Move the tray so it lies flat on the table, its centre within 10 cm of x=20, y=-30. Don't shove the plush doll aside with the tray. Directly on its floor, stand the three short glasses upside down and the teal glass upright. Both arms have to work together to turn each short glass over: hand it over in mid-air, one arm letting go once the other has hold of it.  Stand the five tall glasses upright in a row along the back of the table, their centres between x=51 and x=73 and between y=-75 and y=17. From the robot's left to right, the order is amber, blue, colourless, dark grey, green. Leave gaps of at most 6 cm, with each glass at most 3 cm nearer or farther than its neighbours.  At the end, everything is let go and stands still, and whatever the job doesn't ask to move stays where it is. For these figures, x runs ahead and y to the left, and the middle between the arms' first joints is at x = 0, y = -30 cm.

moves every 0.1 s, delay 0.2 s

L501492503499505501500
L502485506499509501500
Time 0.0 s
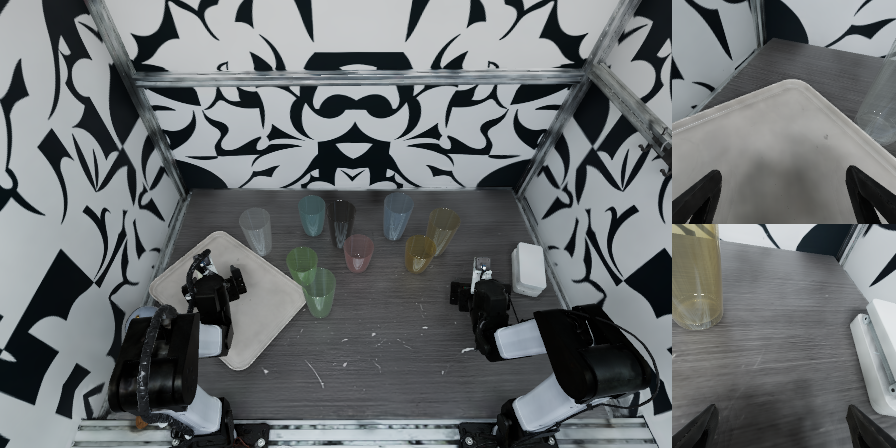C552 R597713376523545586597481484090 L424708375467540586593500536091

L504470512498516502500
L505457519499522503500
L511447523497529505500
L516446523494535506500
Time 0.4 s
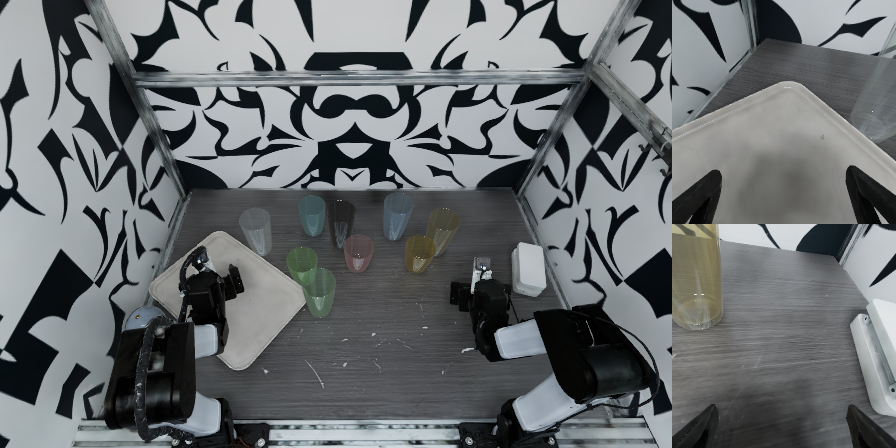C552 R597713376523545586597481484090 L423704376474541587596501528091

L524449523490538506500
L529453521488539506500
L537460521487539506500
L541470522486538505500
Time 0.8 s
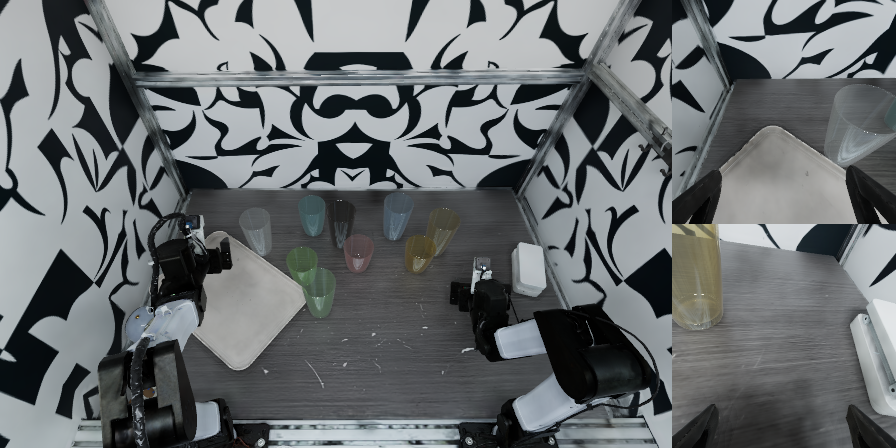C552 R597713376523545586597481484090 L424682386497540592600507500091

L549485525484537505500
L557492526484536505500
L570505529484536506500
L576516529484536506500
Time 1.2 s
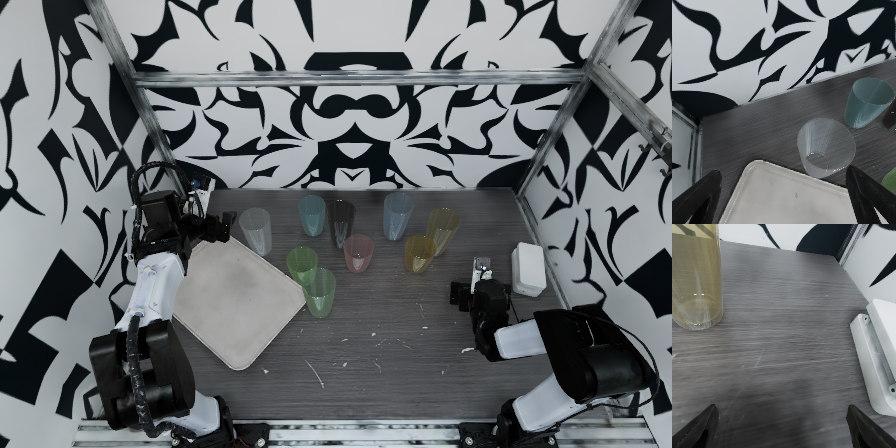C552 R597713376523545586597481484090 L431668395521547586595512471091

L573530526484534506500
L567539523484532506500
L557542516485528505500
L551541512487526504500
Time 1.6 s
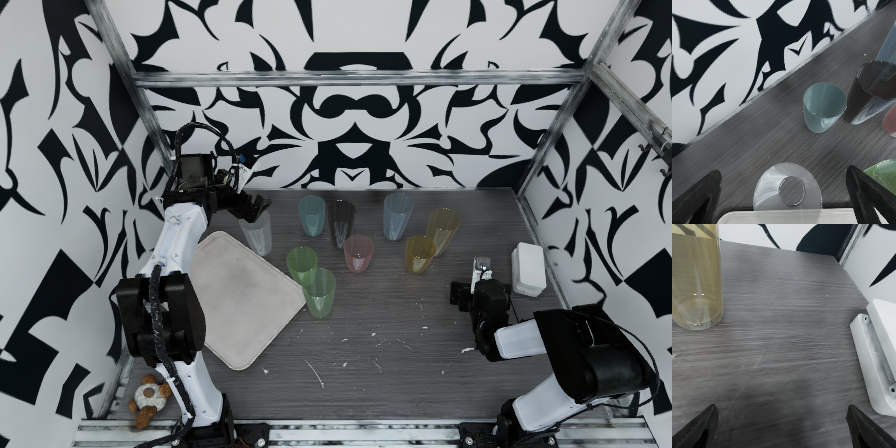C552 R597713376523545586597480484090 L454671410547560564575512435091

L543538506489522503500
L538535504490519502500
L533533502493513501500
L529531503495508500500
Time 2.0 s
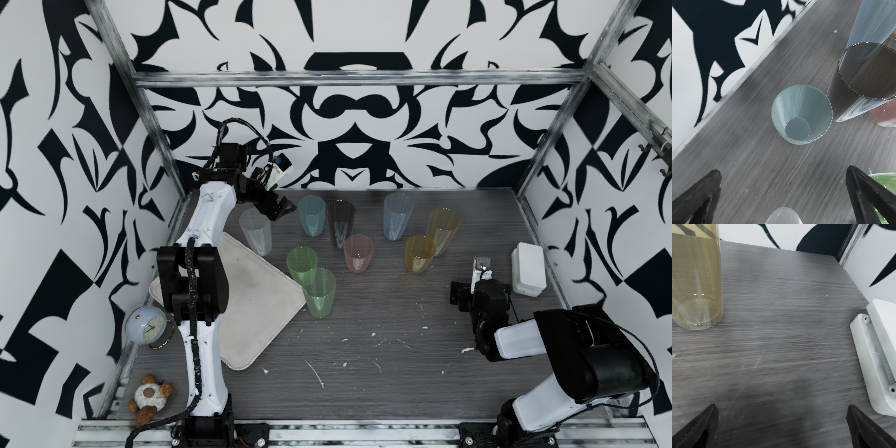C552 R597713376523545586597480484090 L469683417556570545557507418091

L521521499496505499500
L513511500498503498500
L506504501
L504501501
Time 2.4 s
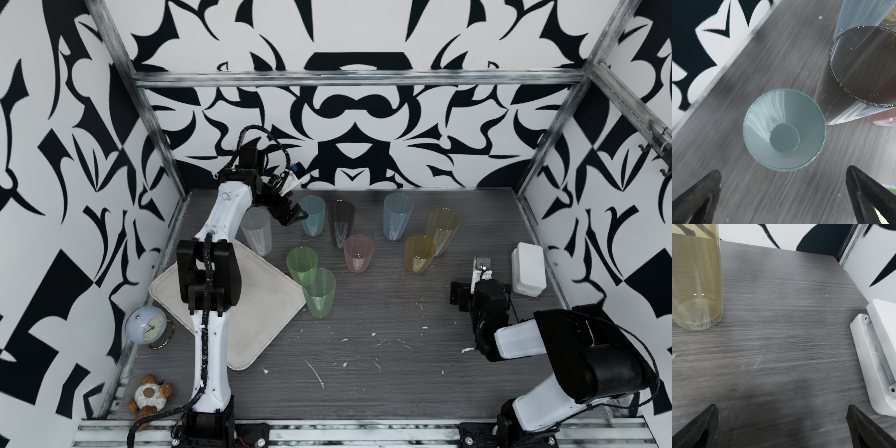C552 R597713376523545586597480484090 L476691418558573537550504414091

L504501501
L504501501
L504501501
L503501501
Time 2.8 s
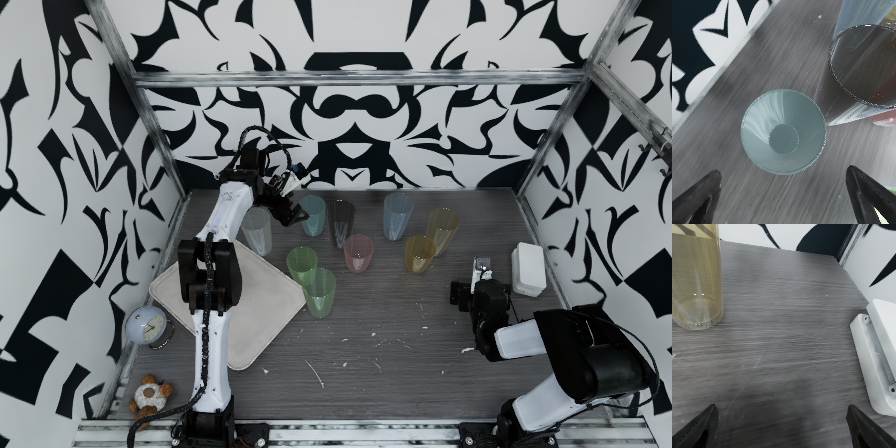C552 R597713376523545586597480484090 L476692418558573536550503413091

L502501501
L502499501
L501497501
L501497501
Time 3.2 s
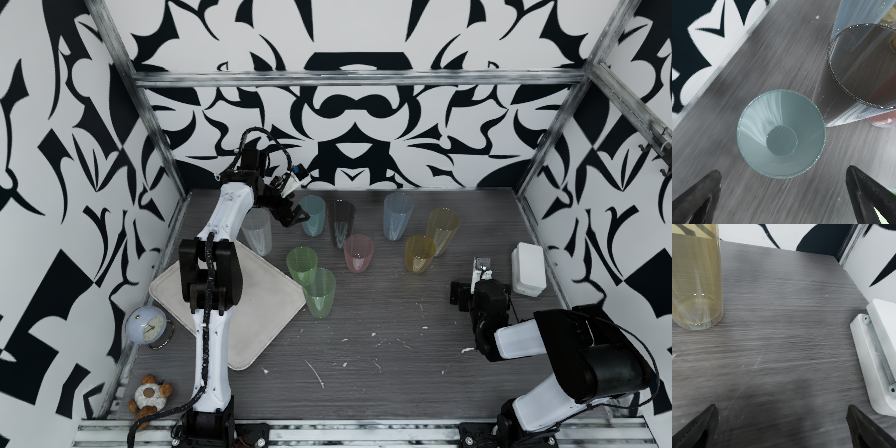C552 R597713376523545586597480484090 L477693418560572535549502413091

hold
hold
hold
hold
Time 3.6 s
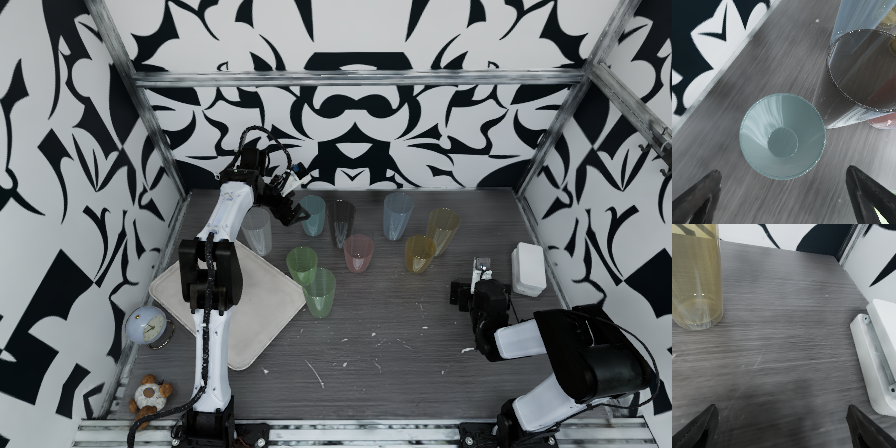C552 R597713376523545586597480484090 L477692418560571536549503413091

L503512501
L505522503
L511532506
L516539508
L519534511
L519527511
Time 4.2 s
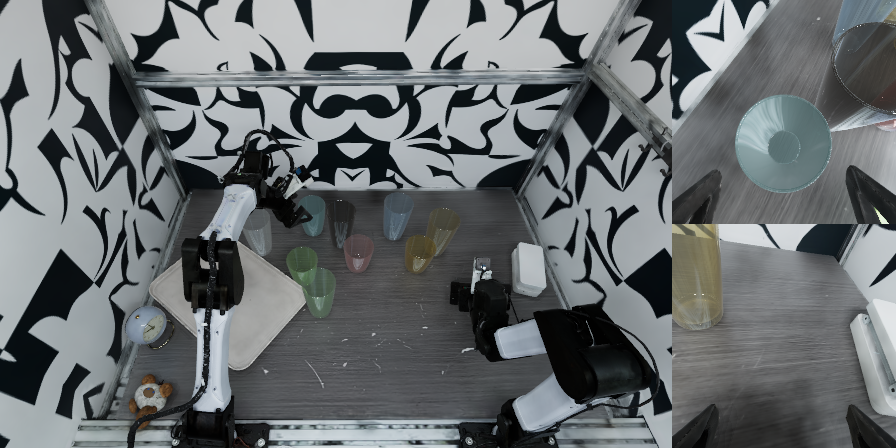C552 R597713376523545586597480484090 L479697420561571536548503412091

L514516511
L510506512502498501500
L503499511503497501500
L499498507502497502500
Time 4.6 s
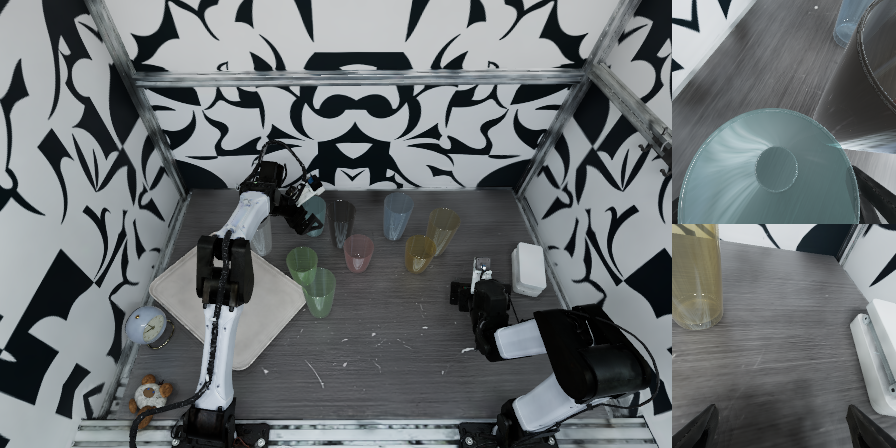C552 R597713376523545586597480484090 L486706422562571533546500411091

L496500505501497502500
L496501504500497502500
L496501504500497502500
L496501503500497502500
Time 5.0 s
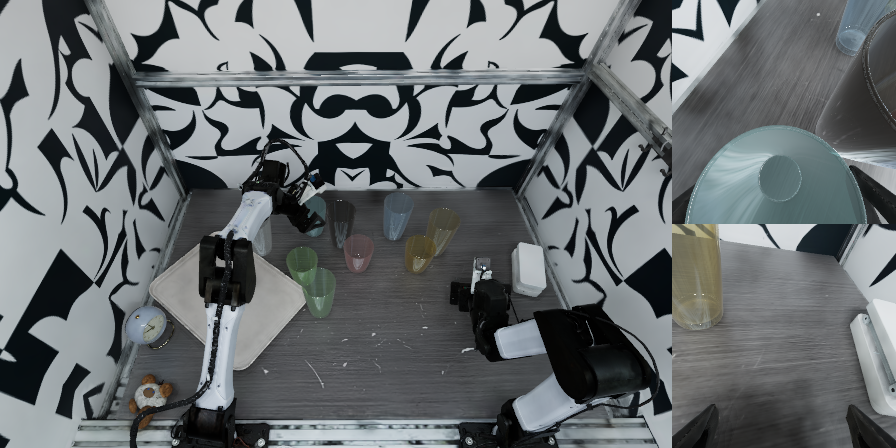C552 R597713376523545586597480484090 L487705423562570534546502411091

L497502502
L498502501
L499502501
L499501500
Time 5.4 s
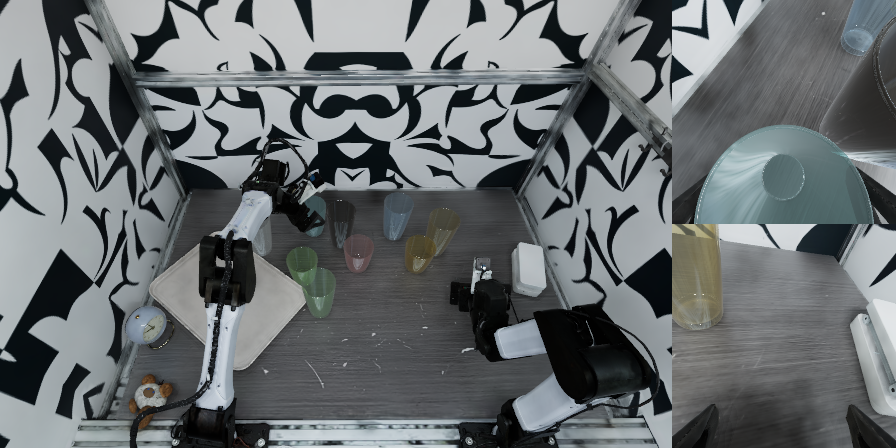C552 R597713376523545586597480484090 L487705424561571535548502412091

hold
hold
L500501499500501500466
L500501499500501500466
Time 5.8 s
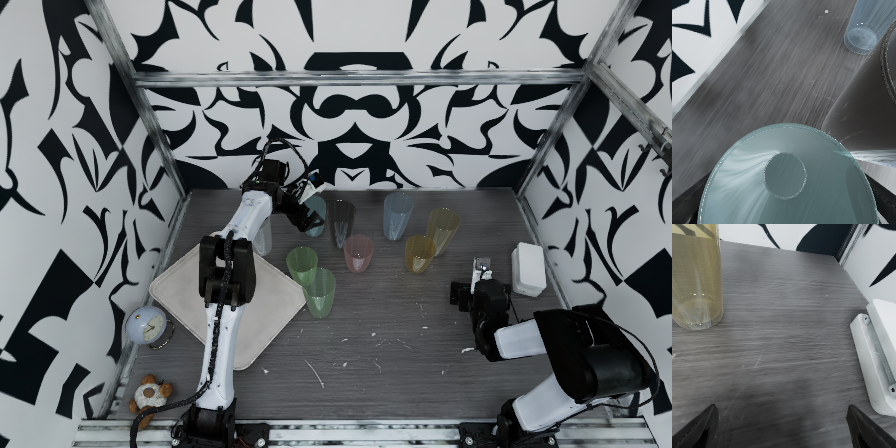C552 R597713376523545586597480484090 L486705424560571536549503413091

L500501500500501500480
L501501499500501500480
L501494499500501500480
L501486499
L500479499
L500473498
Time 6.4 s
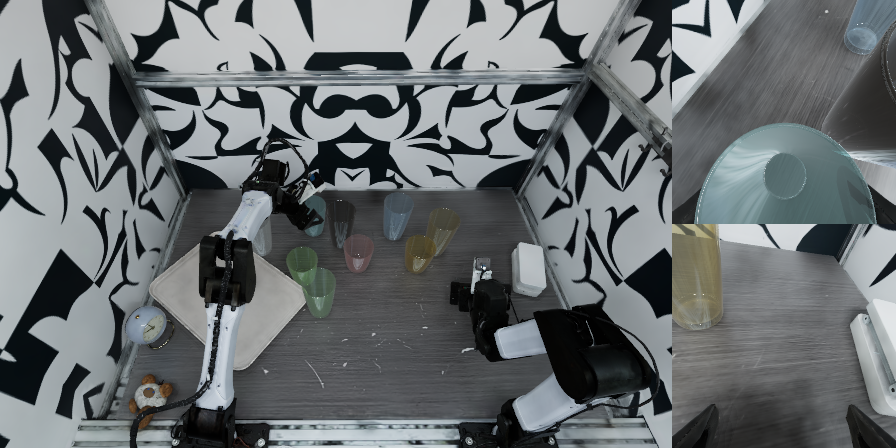C552 R597713376523545586597480484090 L486705424560571536549503413077

L500472497
L500476496
L499476495499499500490
L499476494500498500490
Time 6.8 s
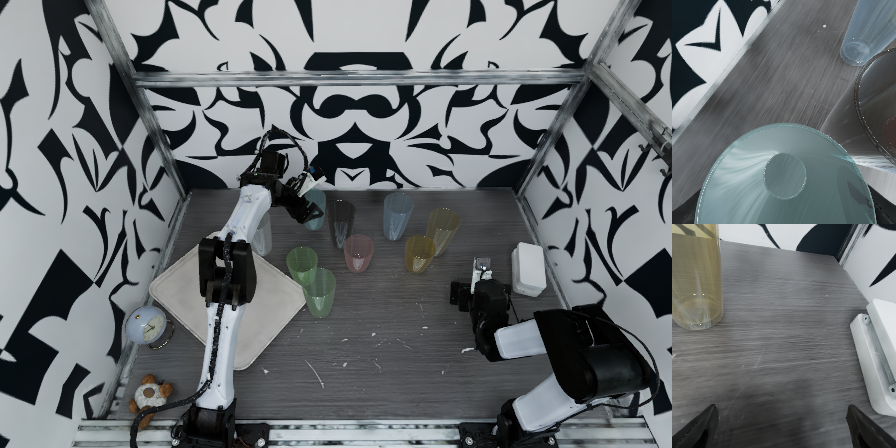C552 R597713376523545586597480484090 L487698425560571537549504413077

L498473493500496500490
L498465494502494500490
L498455493505493500490
L498446493507492499490
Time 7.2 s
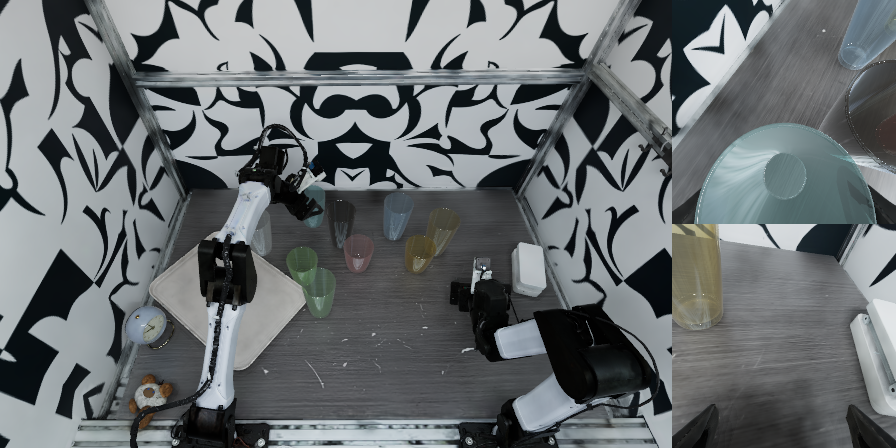C552 R597713376523545586597480484090 L486695425559572537550503414077

L498438493509492499490
L497436496510491498490
L495436494510490498490
L493436492509489498490
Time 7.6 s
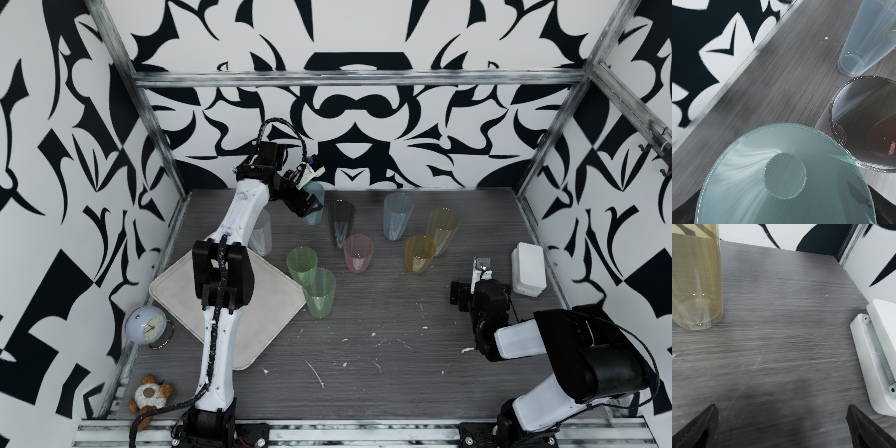C552 R597713376523545586597480484090 L486687423556572542556504417077

L489432487510487498490
L486426483510486497490
L478423471510483497490
L471419463510481496490
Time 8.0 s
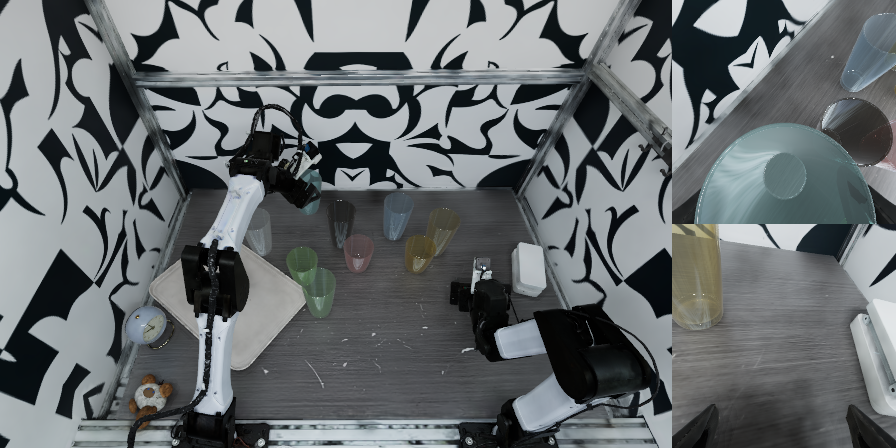C552 R597713376523545586597480484090 L484675420552569550564508423077

L461433451508479496490
L454444447508478496490
L450468444506477496490
L446484447505476497490
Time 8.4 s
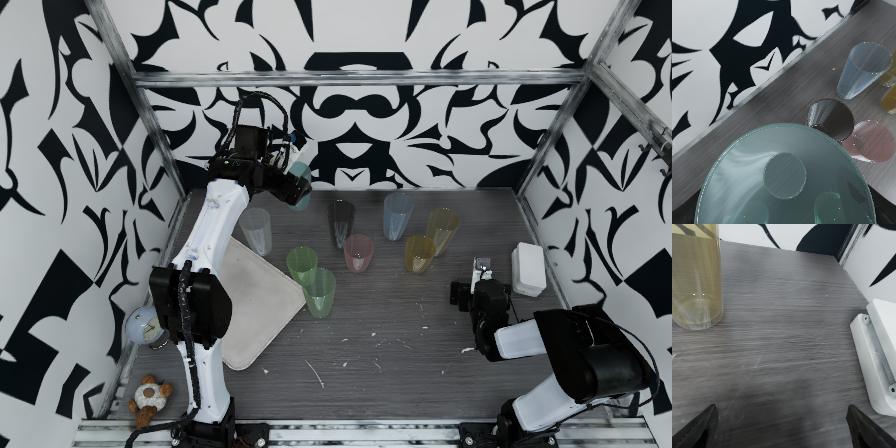C552 R597713376523545586597480484090 L479659410545567559574509433077

L448503449504476497490
L450512451503476497490
L456522457503477497490
L460527463503477498490
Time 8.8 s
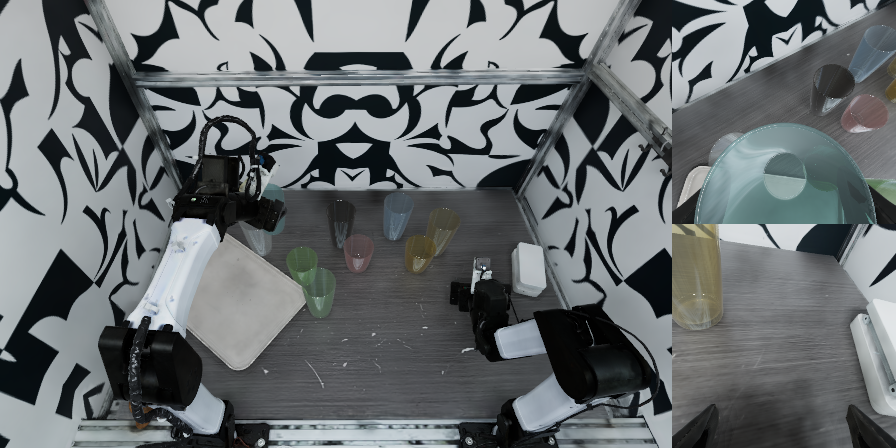C552 R597713376523545586597480484090 L465658389533567566586507450077

L469536474503478498490
L474543482502478499490
L482543494503479499490
L488540503504480499490
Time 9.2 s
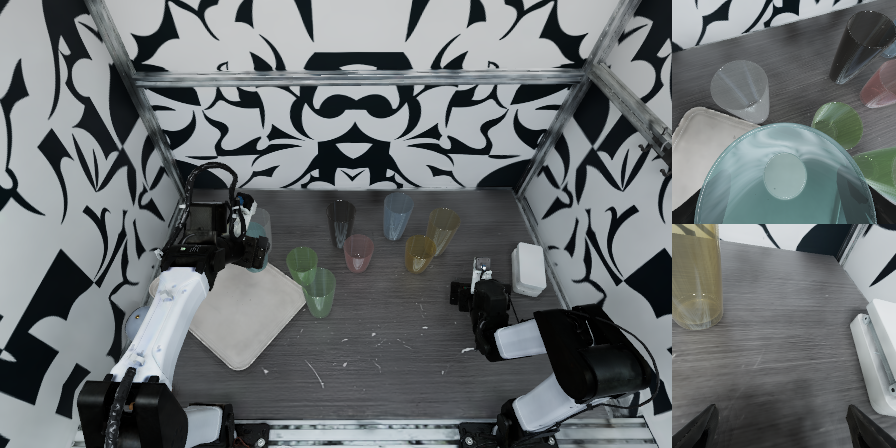C552 R597713376523545586597480484090 L454676373519573566595502470077

L493529511507485500490
L497524515508489500490
L496519515509492500490
L496515513509494500490
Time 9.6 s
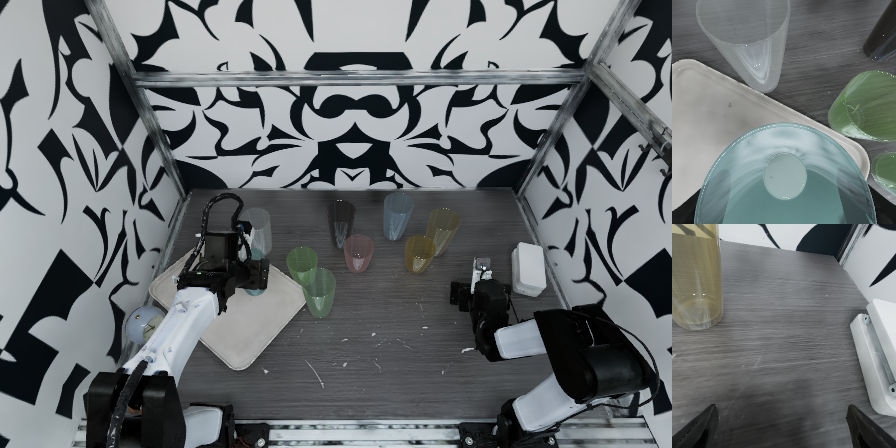C552 R597713376523545586597480484090 L452694370509577564599501485077

L496503511509496500490
L497493511509497500490
L498488509508497500490
L498489507507497500490
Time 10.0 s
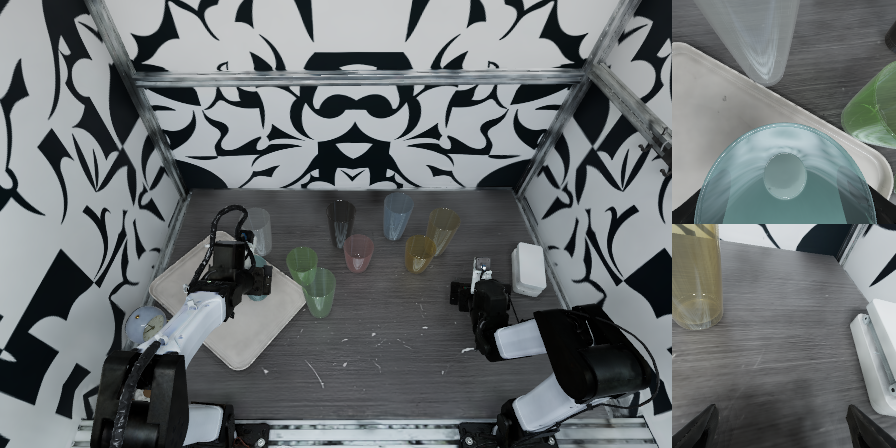C552 R597713376523545586597480484090 L451702372507576565599501489077

L497491504505498500490
L497492503505498501490
L498493502504498501490
L498494502503499500490
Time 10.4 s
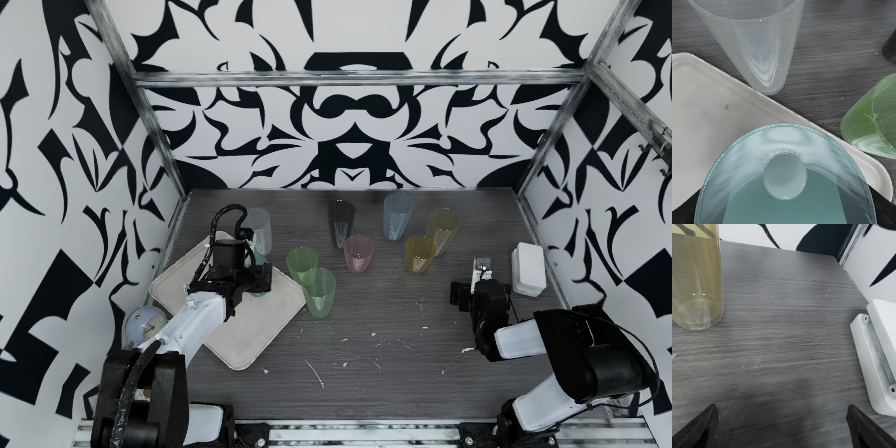C552 R597713376523545586597480484090 L451701373506574567599501489077

L499494501
L500495501
L500497500
hold
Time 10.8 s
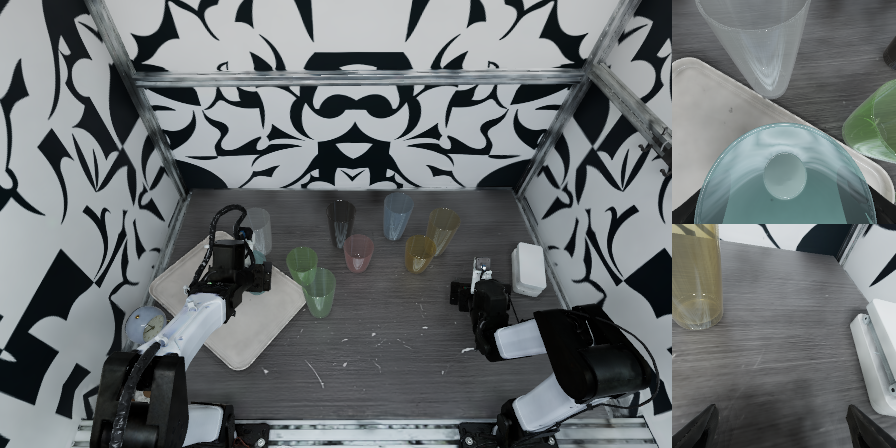C552 R597713376523545586597480484090 L451700374505572569600502491077

hold
hold
L501508499500500501490
L501516499501500501490
L500519499
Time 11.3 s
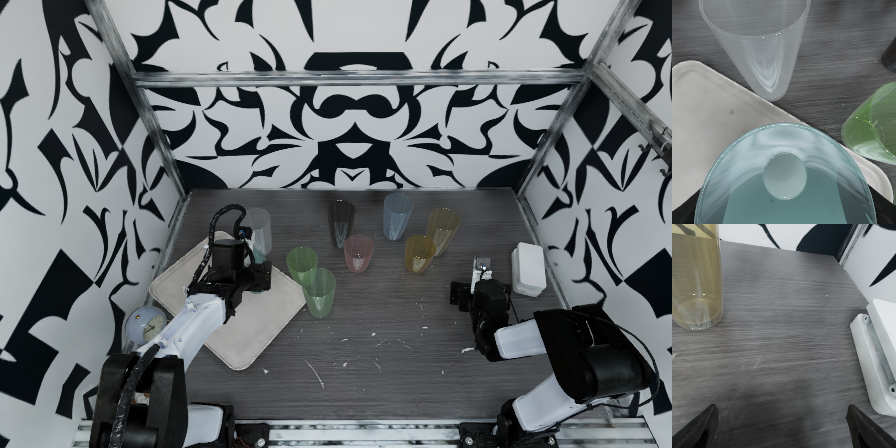C552 R597713376523545586597480484090 L451699374505571570600502491077

L500519501
L501511504
L501507504
L501504503501500501514
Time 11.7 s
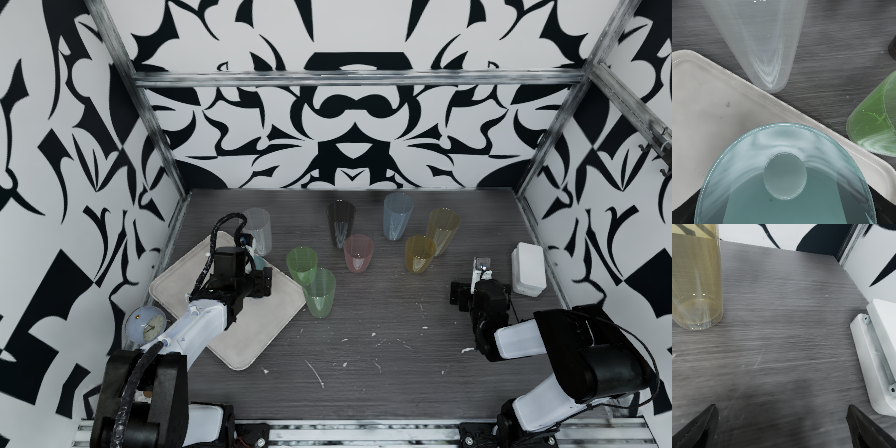C552 R597713376523545586597480484090 L451704372505571570600502491077

L501505502500500501514
L501506501499500501512
L501508499
L500503494
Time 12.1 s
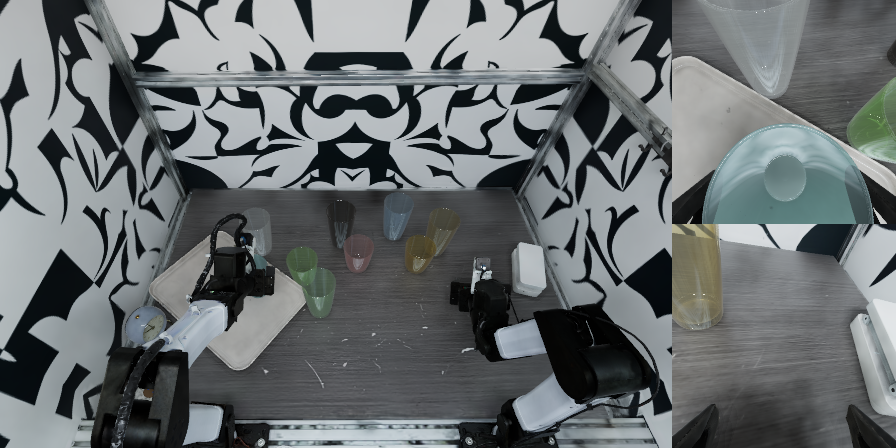C552 R597713376523545586597480484090 L451704374505569572600502491089

L499495490
L499485485
L498477480
L498473480
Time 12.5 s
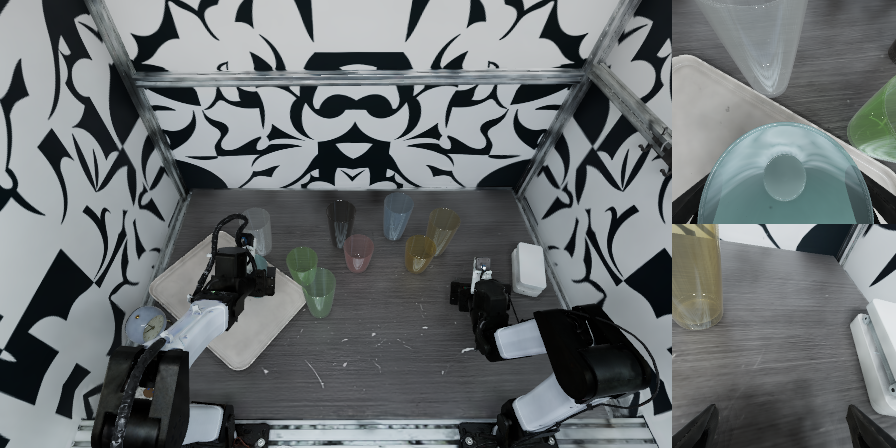C552 R597713376523545586597480484090 L451704373505569572600503491090

L498473482
L498473491496499500500
L498473498497499500500
L497476505497499500500
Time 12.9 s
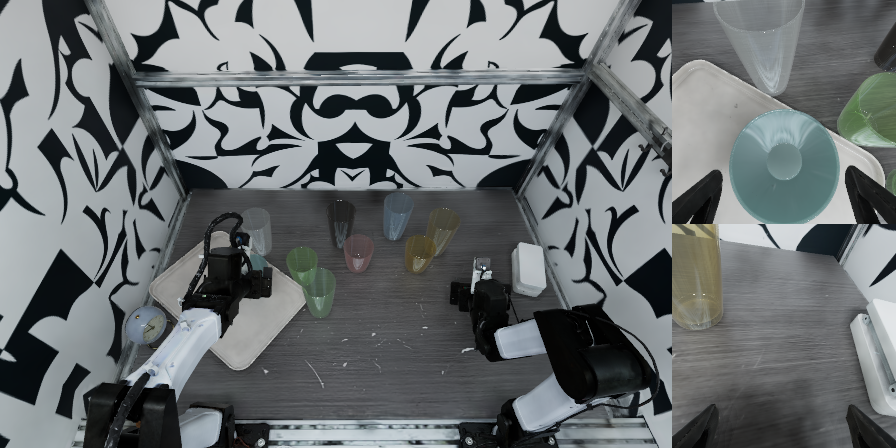C552 R597713376523545586597480484090 L451696369505569573600503491090

L496479508497499500500
L495481517496499500500
L496481524496499500500
L494481536496498500500
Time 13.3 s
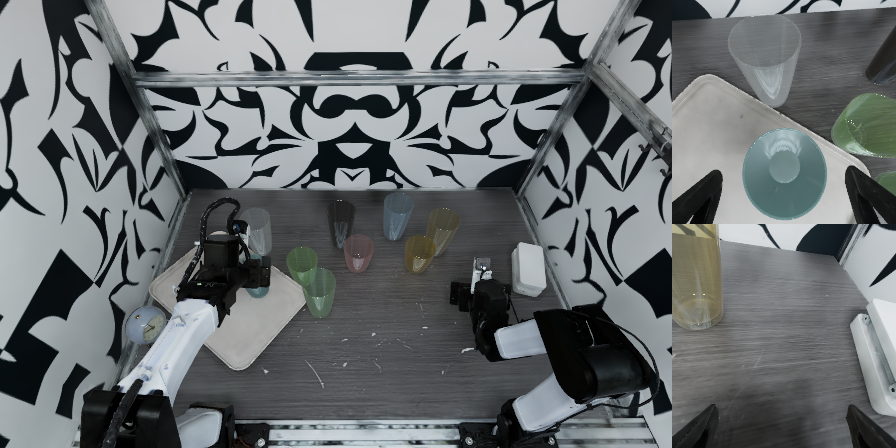C552 R597713376523545586597480484090 L451688371504569573600503491090

L493482543497498500500
L493489545497498499500
L493497543497498499500
L494507534
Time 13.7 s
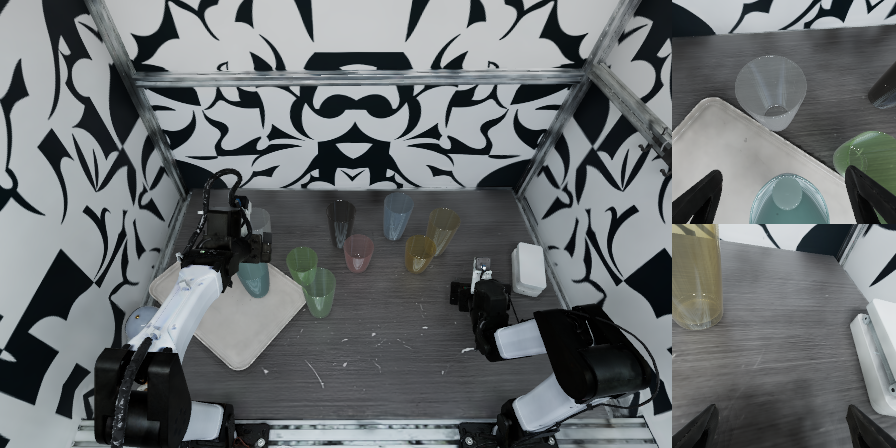C552 R597713376523545586597480484090 L450682383503570572600503492090

L496513528
L496508517
L497499511
L497490508503500499500
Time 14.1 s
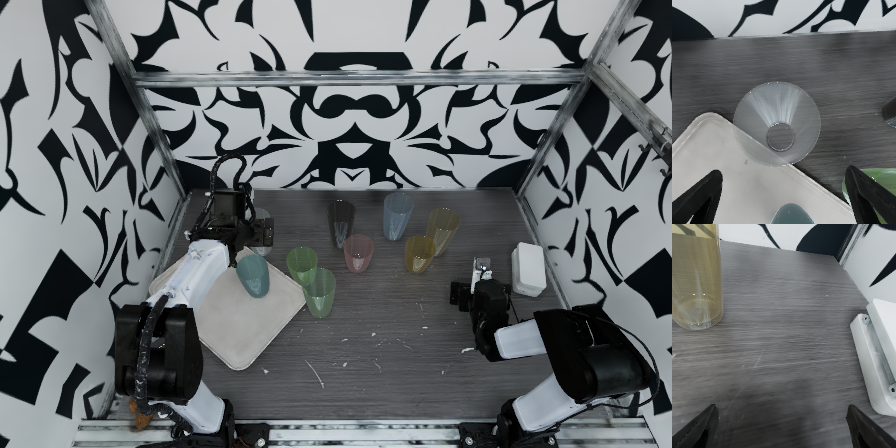C552 R597713376523545586597480484090 L450686395502573568600503494090

L496487507504500499500
L497488506503500499500
L496489505
L497491504
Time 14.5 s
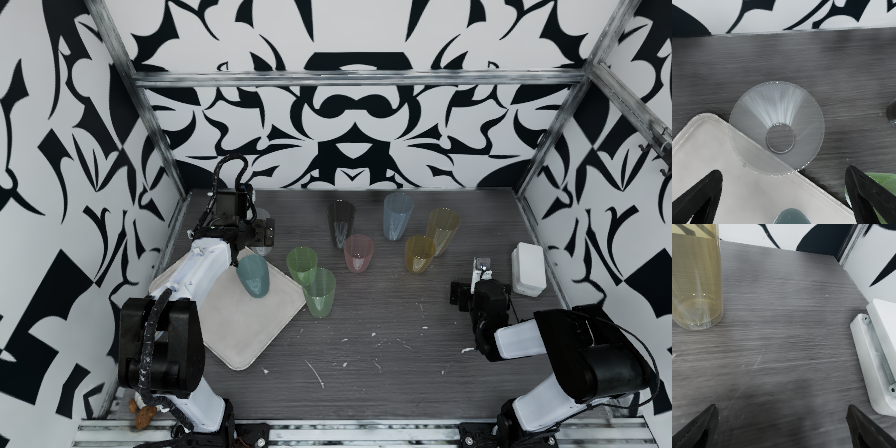C552 R597713376523545586597480484090 L449688397502573568600503494090

L499496502
hold
hold
hold
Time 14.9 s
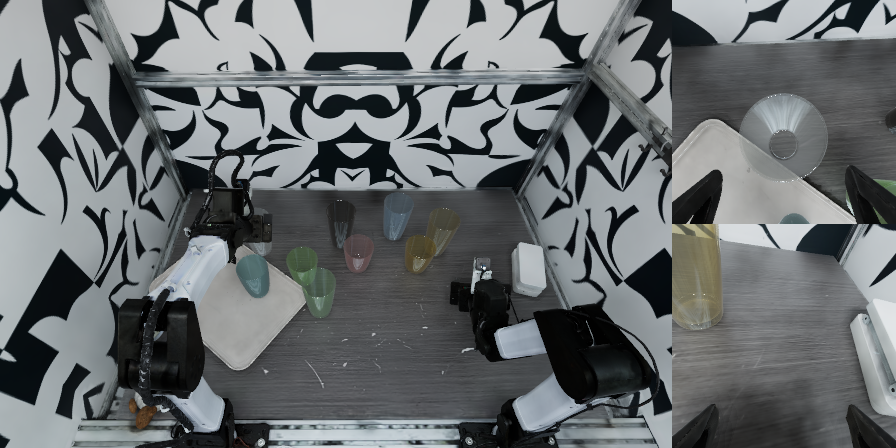C552 R597713376523545586597480484090 L448685398502571570600503495090

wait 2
L500513501
L500526503
L500538510
L500547516
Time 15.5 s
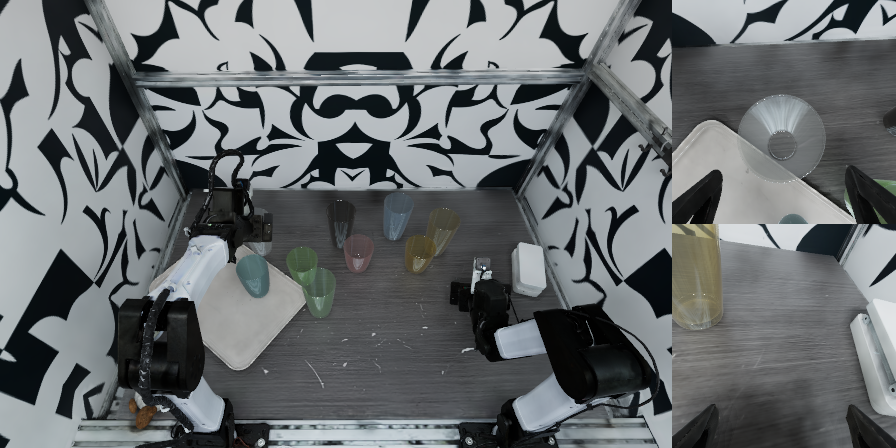C552 R597713376523545586597480484090 L449685398502571571600502494090

L500539522
L500526525
L500511524
L500499524504500500500
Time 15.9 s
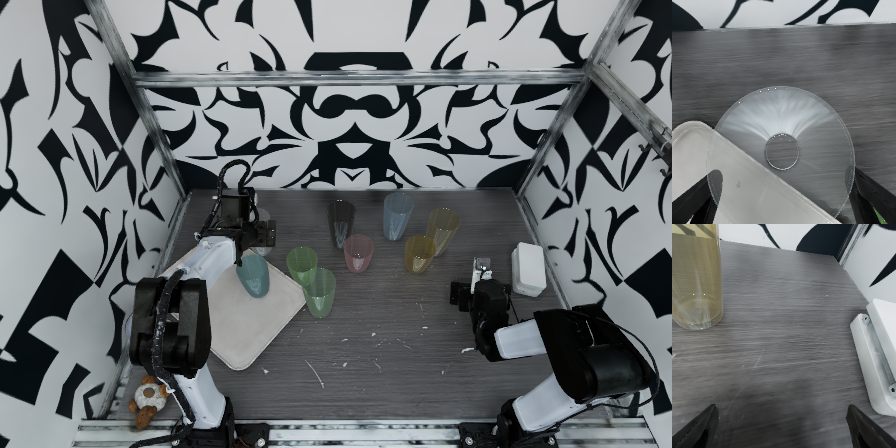C552 R597713376523545586597480484090 L449698403502574568600502494090

L500495516504500500500
L500498508
L500502502
L500502501
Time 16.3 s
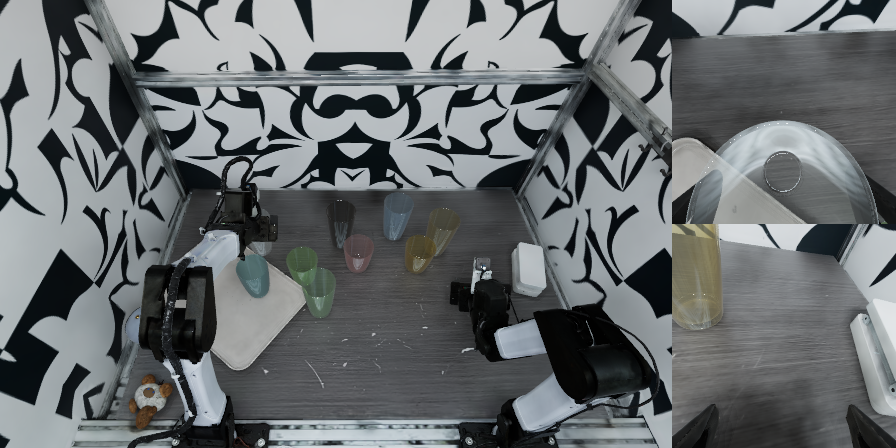C552 R597713376523545586597480484090 L449699409502572569600502494090

L500503501500500500467
L500503501500500500467
L500503501500500500476
L499503500500500500476
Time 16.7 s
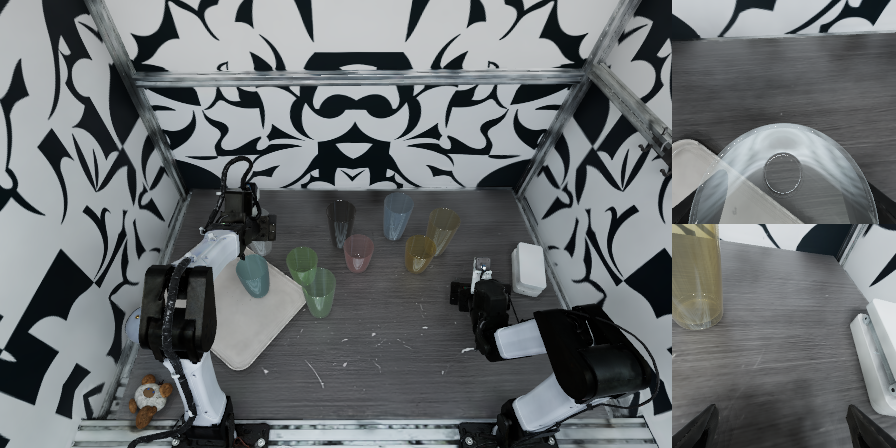C552 R597713376523545586597480484090 L449699409502572570600502494081

L499496499499500500476
L499490499
L501479499499502500490
L503468499500504500490
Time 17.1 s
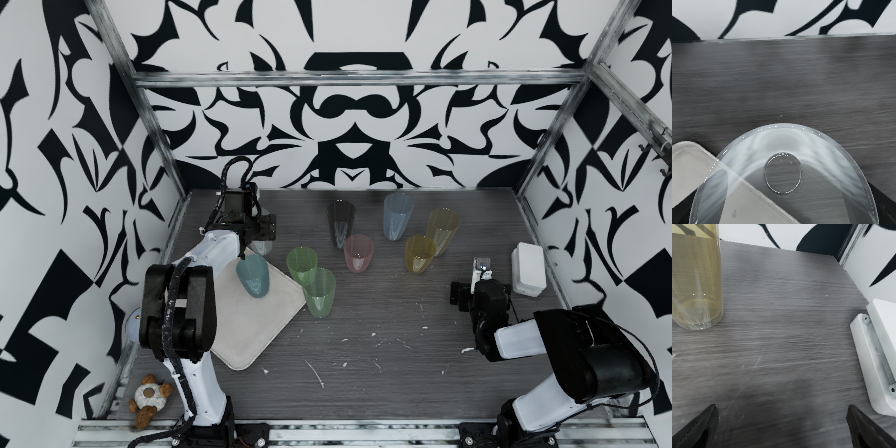C552 R597713376523545586597480484090 L449699410503572570600502494081

L512464500500510500490
L520464499500515501490
L534467500500521501490
L546473501500525501490
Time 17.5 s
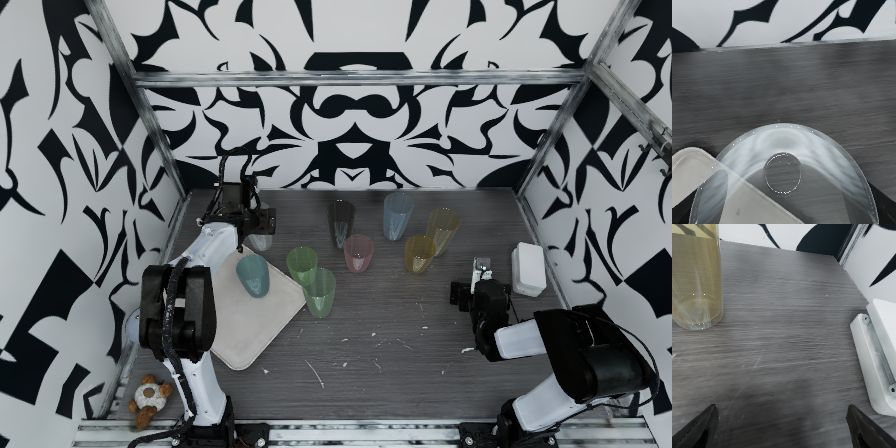C552 R597713376523545586597480484090 L450693411506572569599502490081

L555484502499528501490
L564495502498531501490
L560506499497530501490
L554510498498528501490
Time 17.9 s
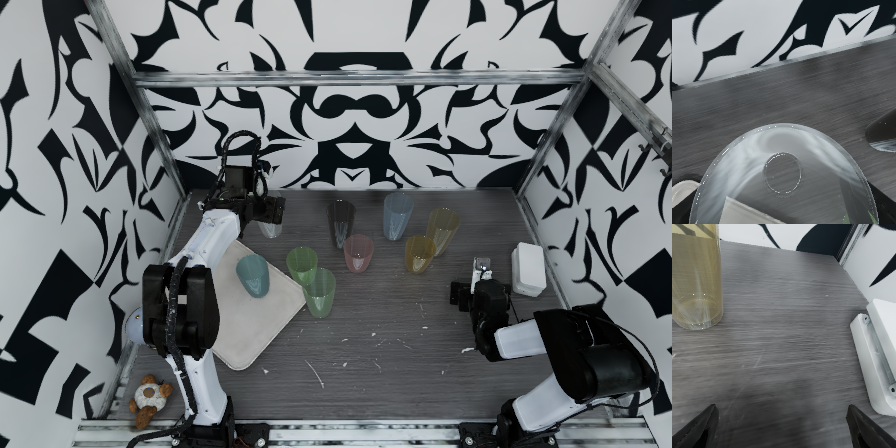C552 R597713376523545586597480484090 L460684414520570568595503469081

L543512497499524500490
L537512498500522500490
L527513497500517500490
L521513497501512500490
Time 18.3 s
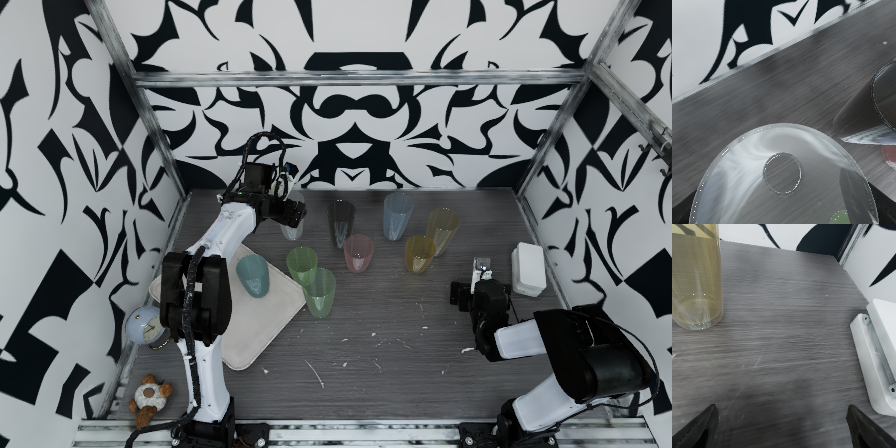C552 R597713376523545586597480484090 L473689415534572560586503449081

L516506496501508499490
L513499497502506499490
L512498496501504499490
L511499496501504499490
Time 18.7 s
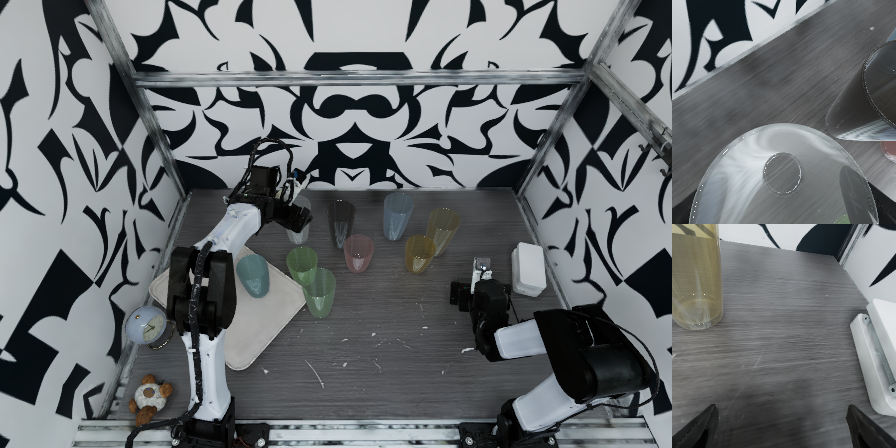C552 R597713376523545586597480484090 L477694415540573556579503439081

L510499496501503499490
L510499496501503499490
L509500496500503499490
L506499497
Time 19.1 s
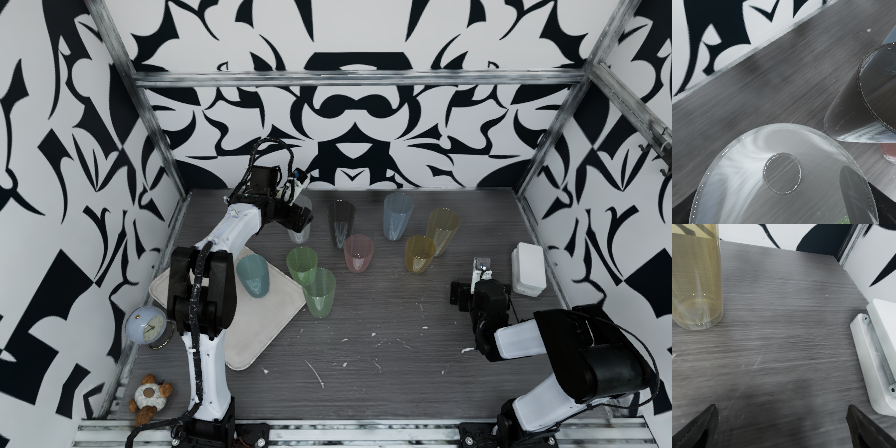C552 R597713376523545586597480484090 L478694415541572556579503438081

L502498498
L499498499
L499498499
L499498500
